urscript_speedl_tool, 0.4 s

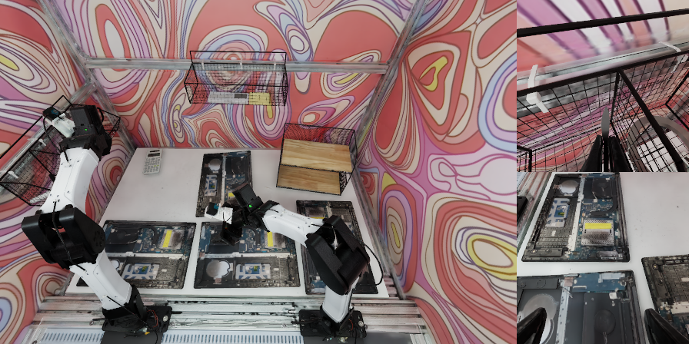R -139 734 352, -79 61 1, 2 2 100, 93. L -616 505 548, -87 34 36, 38 -2 93, 4. Camera 846, 0 77 64, 100 -1 0

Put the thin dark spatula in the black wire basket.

speedl(in_tool([0.000, 0.000, 0.000, 0.00, 0.00, 0.00]), a=5) # right
rq_move(0) # right
speedl(in_tool([-0.028, -0.006, 0.015, -0.01, 0.00, 0.01]), a=5) # left
rq_move(255) # left
